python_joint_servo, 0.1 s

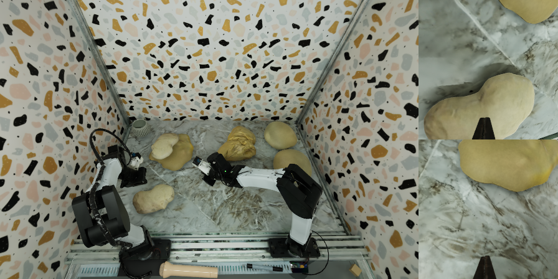R joints 49 109 65 0 0 -14, 321 73 80, 46 55 -70, 85 -50 17, 0. L joints 22 85 57 -58 21 14, 263 343 101, 20 -31 -93, 9 -94 33, 0. Camera -127 62 878, 64 -2 -77, -1 -100 2
right.servo_j([0.861, 1.897, 1.130, -0.006, -0.005, -0.249])
right.gripper.move(0.000)
left.servo_j([0.383, 1.481, 1.003, -1.017, 0.362, 0.242])
left.gripper.move(0.000)

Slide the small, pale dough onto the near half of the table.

right.servo_j([1.032, 1.966, 1.178, 0.117, 0.122, -0.071])
left.servo_j([0.599, 1.480, 0.978, -1.117, 0.244, 0.082])
